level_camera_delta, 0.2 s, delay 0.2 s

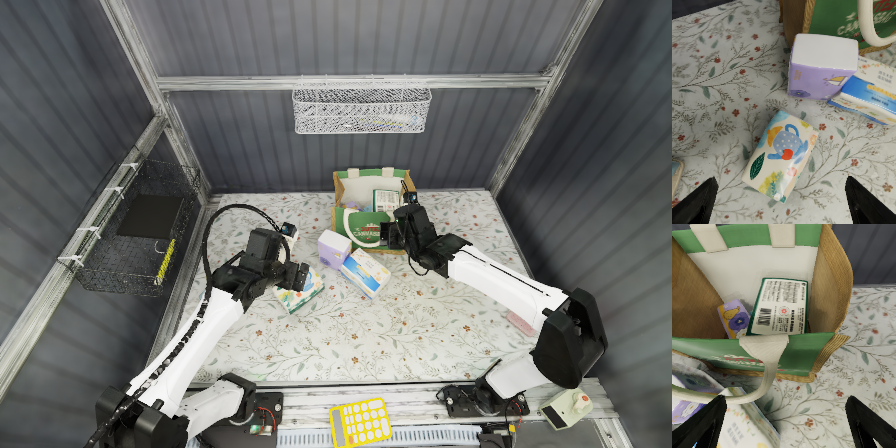R 178 667 528, -5 59 80, 100 4 3, 90. L -128 679 413, 23 76 61, 93 1 -36, 90. Camera 881, -1 77 63, 100 1 0

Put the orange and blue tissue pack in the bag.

R440565445521438512501 L500500500
